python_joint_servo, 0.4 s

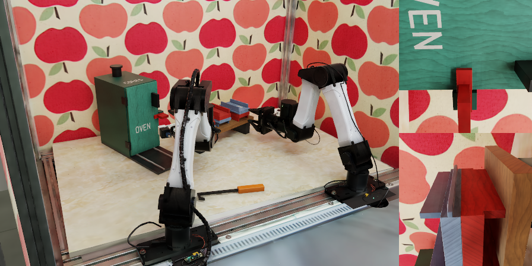R joints 5 122 40 82 -14 90, 483 -220 103, 95 33 -1, -1 0 -100, 45. L joints -36 124 60 64 -56 -89, 485 125 139, 94 35 0, 0 0 100, 68. Camera -699 577 632, 83 -40 -40, -43 -90 0
right.servo_j([0.088, 2.121, 0.692, 1.424, -0.246, 1.571])
right.gripper.move(0.045)
left.servo_j([-0.627, 2.160, 1.051, 1.123, -0.981, -1.558])
left.gripper.move(0.068)

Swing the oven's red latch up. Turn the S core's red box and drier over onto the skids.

right.servo_j([0.102, 2.138, 0.743, 1.393, -0.209, 1.578])
right.gripper.move(0.046)
left.servo_j([-0.567, 2.193, 1.128, 1.060, -0.893, -1.564])
